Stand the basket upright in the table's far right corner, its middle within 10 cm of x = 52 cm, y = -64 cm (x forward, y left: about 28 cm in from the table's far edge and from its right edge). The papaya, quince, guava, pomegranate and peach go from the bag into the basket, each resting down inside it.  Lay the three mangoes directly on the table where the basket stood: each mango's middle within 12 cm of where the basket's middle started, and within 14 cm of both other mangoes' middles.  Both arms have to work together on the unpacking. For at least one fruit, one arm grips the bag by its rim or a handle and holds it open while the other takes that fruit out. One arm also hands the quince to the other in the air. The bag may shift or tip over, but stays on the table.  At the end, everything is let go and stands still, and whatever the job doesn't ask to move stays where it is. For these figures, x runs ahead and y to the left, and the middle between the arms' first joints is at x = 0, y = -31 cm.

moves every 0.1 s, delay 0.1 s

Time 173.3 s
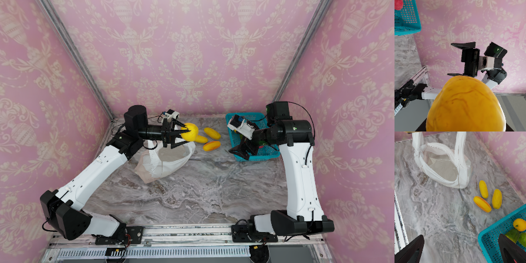C551 R530630340435567536542492590091 L494621343600508497508400498059

R442449466504502527500
R453458485504504523500
R466467503504506518500
R478475516504507513500
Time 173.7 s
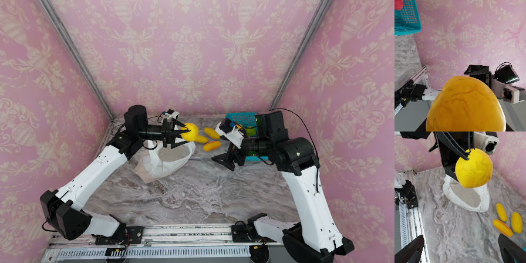C551 R513620329422552535540499592091 L494621343600508497508400498059

R483482518504506510500
R485483513505504508500
R488484510505503507500
R489484508506502507500
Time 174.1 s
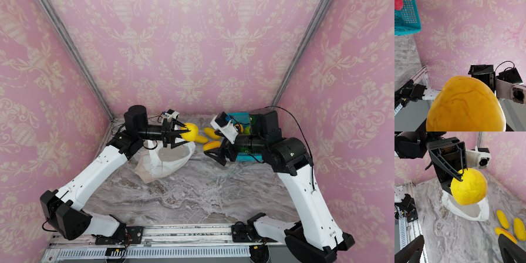C551 R509618333421547538545502590091 L494621343600508497508400498059

R490486507506501506500
R490486506505501506500
R491485505506501506500
R493486505505501505500
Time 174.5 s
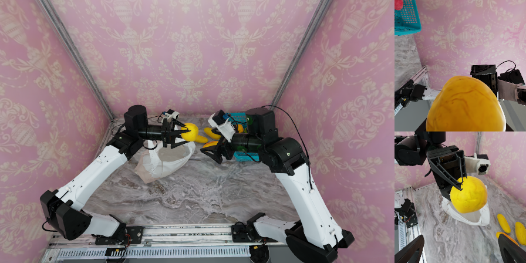C551 R506617334419544539545503589091 L494621343600508497508400498059

R495489504505501504500
R497489503505500503500
R498489502505500503500
R498490501505500503500
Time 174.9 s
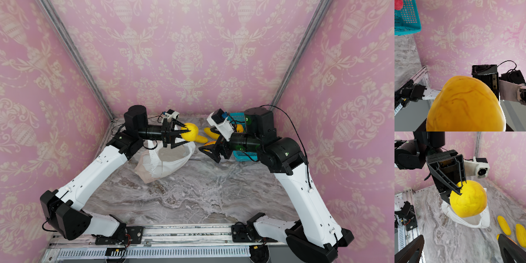C551 R506616335419543540546503589091 L494621343600508497508400498059

R498490501505500503500
R499491501504500502500
R500492499503500502500
R501494498
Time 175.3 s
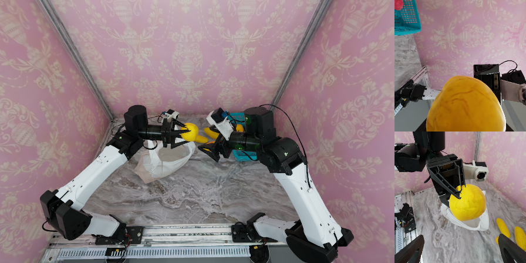C551 R505615335419541541546502589091 L494621343600508497508400498059

R501495498
R501497498
hold
hold
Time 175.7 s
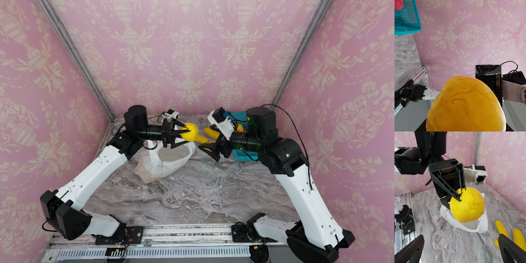C551 R505614335418539542546501589091 L494621343600508497508400498059

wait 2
R488506508
R477511516
R468515524
R465519532
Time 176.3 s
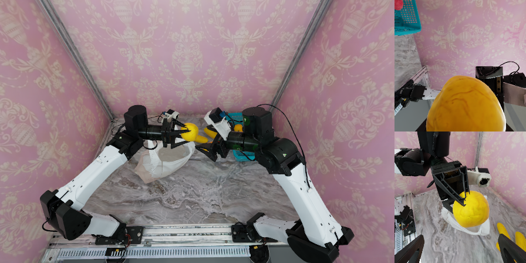C551 R498616338417540540544501590091 L494621343600508497508400498059

R466518533
R467514531
R478508522
R488503514
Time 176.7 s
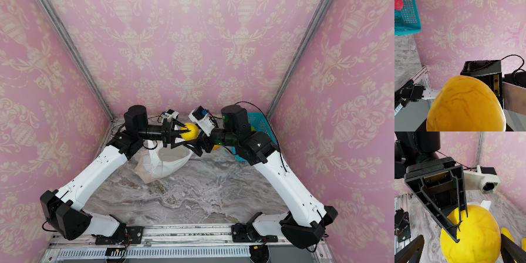C551 R489621344418541540544502590091 L494621343600508497508400498059

R497499508502502501495
R499499505501501500495
R499501504501500500490
R499502503500500500490
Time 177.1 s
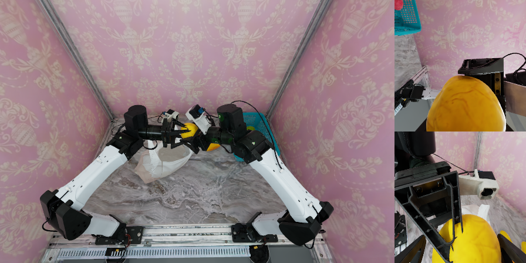C551 R489621346418540541545501589083 L494621343600508497508400498059

R499502503500500499490
R499502502500500499490
R499502502500500499490
R499501500500499500490
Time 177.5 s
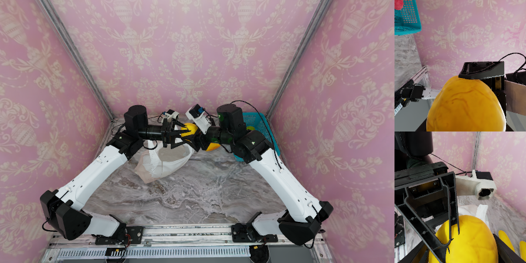C551 R489621347419540543547500588068 L494621343600508497508400498059

R498501498499498500490
R498500498499498500490
R498500498499498500490
R498500497499498500490
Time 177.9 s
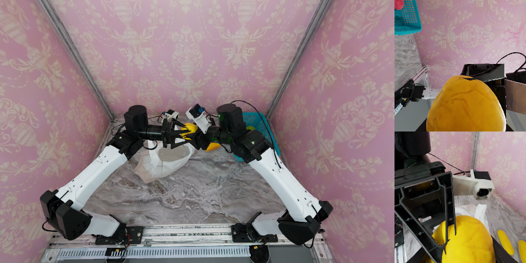C551 R489621347419540543547500588059 L494621343600508497508400498058

R498500497500498500495
R499500497500498500495
R499500497500498500495
R499500497500498500505
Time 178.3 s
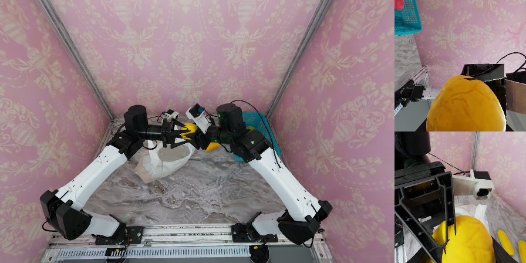C551 R489621347419540543547500588059 L493621343600508497508400498058

R499500497 L500499500500500500526
R499500497 L500499500500500500526
L500499500500500500515
R503499502
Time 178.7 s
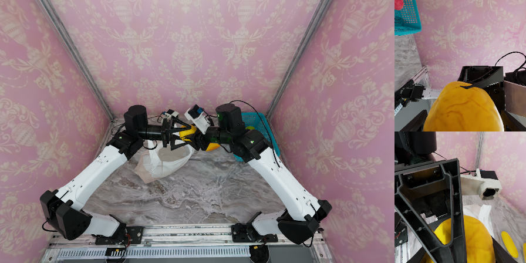C551 R488622346417540539543502590059 L493621343600508497508400498083

R504498504501504500500
R504498504501504500500
R516494498498507497500 L485499501
R528489492494511495500 L470498501
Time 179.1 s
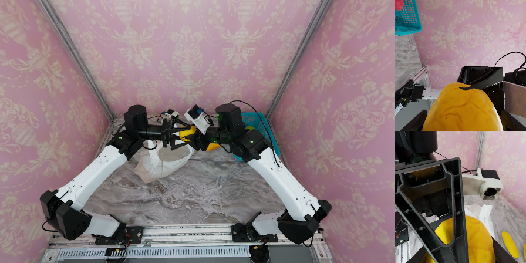C551 R488622346418541540544501590059 L493621343600508497508400498083

R538484486491513494500 L459497499499500500500
R541490489489514494500 L452495496499496500500
R542503492487514493500 L452494490500494500500
R541514497485514491500 L453494488500492500500
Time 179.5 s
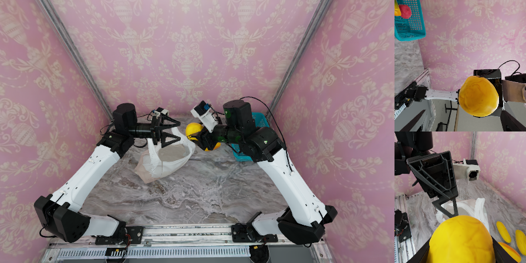C551 R497615342424547545553504585059 L480620346600508504508400499083

R540524504484515491500 L460497489500489500500
R540530509484515491500 L468500492498487500500
R538535514484515491500 L475502494498487500500
R536538516484514491500 L484501498497490500500
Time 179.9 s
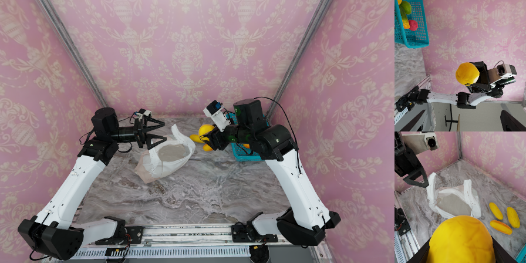C551 R510621345435558549565509576059 L469618344598507517508400497083

R534540517484513491500 L490502500497493500500
R534542517484513491500 L495503500496496500500
R534542517485513491500 L496504500496498500500
R534540516485512491500 L496503498497498500500
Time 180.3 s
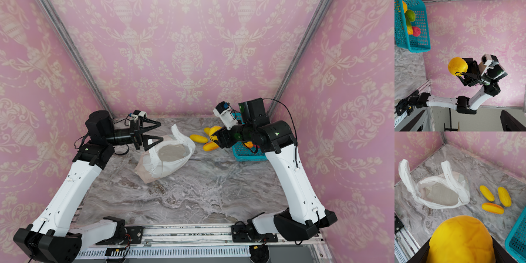C551 R520630350446569548575514565059 L467618344597507521508400498083

R534539516486512491500 L496502498497499500500
R535539516486512491500 L497502498
R536540515485512491500 L498500498
R536539515486512491500 L499500498
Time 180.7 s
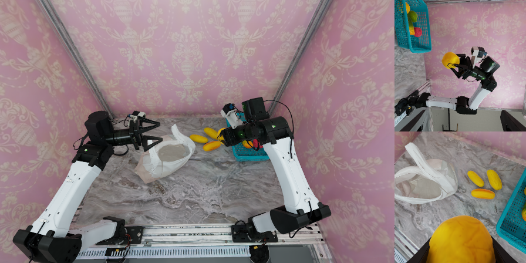C551 R529640356457578545584515553059 L467618344597508522508400500083

R536539515485512491500
R536539514485512490500
R536538513485512490500
R536537513486512491500
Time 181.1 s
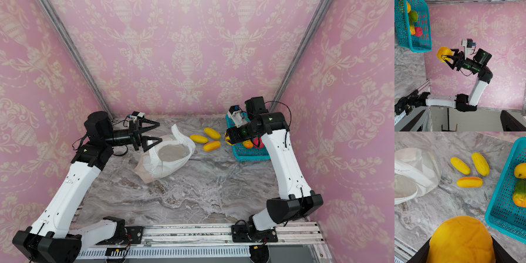C551 R539650362469587539591514540059 L466618344597508522508400501083

R537536512486512491500
R537535512486512491500
R537535512485513491500
R537534512486513491500
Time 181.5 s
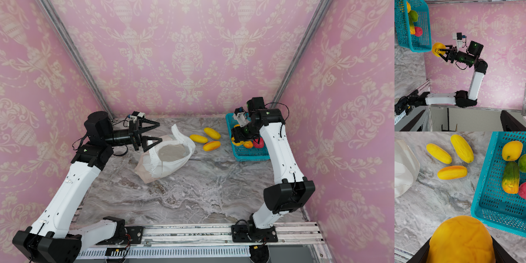C551 R549661367481593531595510528059 L466618344597508522508400501083

R538531512487514491500
R537531511487514492500
R537532511487513492500
R535534510487513492500
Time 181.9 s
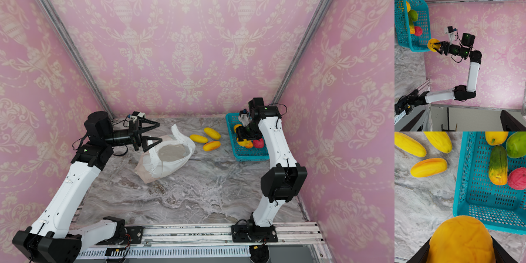C551 R559670373491597522598505517059 L466618344597508522508400501083

R532538508489511494500
R528540507491509495500
R525541507494507496500
R522545507495506497500
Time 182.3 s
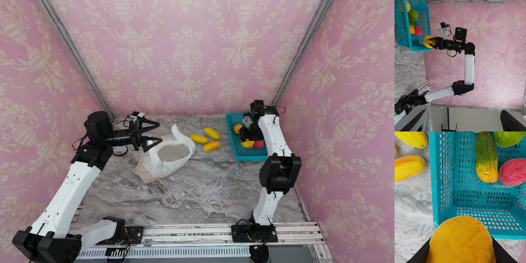C551 R566680377497599516600502509059 L466618344597508522508400501083

R520549508496504498500
R519550509497503498500
R517549509498502499500
R515545508
